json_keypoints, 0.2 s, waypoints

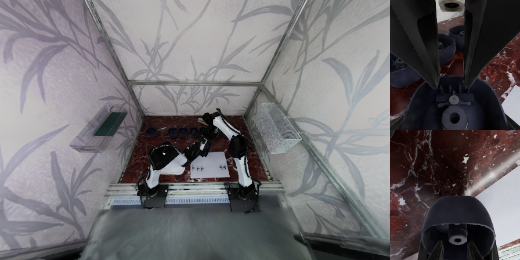R 359 -74 123, -12 10 -99, -65 -76 0, 22. L 331 -56 86, 73 -61 -31, -64 -77 -1, 84. Camera -140 32 867, 63 0 -78, 3 -100 2
{"right": {"points": [373.0, -85.8, 241.8, 372.3, -58.1, 123.1, 344.8, -90.5, 123.3]}, "left": {"points": [242.8, 17.4, 123.2, 297.3, -95.6, 86.1, 364.1, -15.5, 86.7]}}

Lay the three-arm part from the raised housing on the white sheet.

{"right": {"points": [370.5, -84.9, 227.2, 372.2, -56.6, 108.7, 344.8, -88.7, 108.2]}, "left": {"points": [242.7, 17.3, 123.1, 299.5, -93.0, 86.2, 361.8, -18.1, 86.7]}}
